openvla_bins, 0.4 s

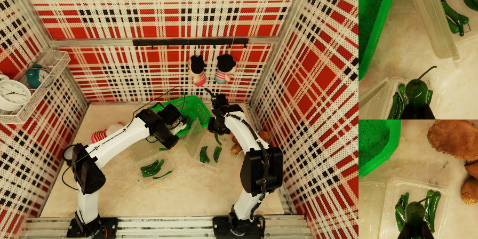R 189 57 875, 4 35 94, 97 20 -12, 14. L -34 110 806, 26 45 85, 69 53 -49, 14. Camera 877, -1 -64 -77

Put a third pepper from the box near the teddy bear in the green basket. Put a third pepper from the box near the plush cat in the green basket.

136 93 128 178 114 99 28 148 74 147 158 129 95 31
